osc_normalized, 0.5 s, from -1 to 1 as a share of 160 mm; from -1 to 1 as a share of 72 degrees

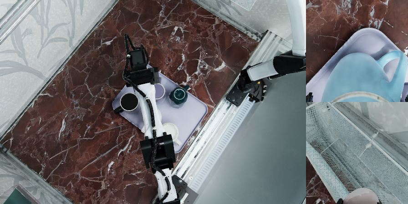R 288 -503 407, 59 -53 -61, -66 -75 1, 31. L 391 -49 90, 23 -25 -94, -72 -69 0, 93. Camera 167 168 1040, 12 -16 -98, -81 -58 -1

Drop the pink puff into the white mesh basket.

[-0.001, -0.182, -0.092, 0.014, 0.028, -0.020, 0.49, -0.049, 0.114, 0.428, 0.005, 0.009, -0.007, -1.00]
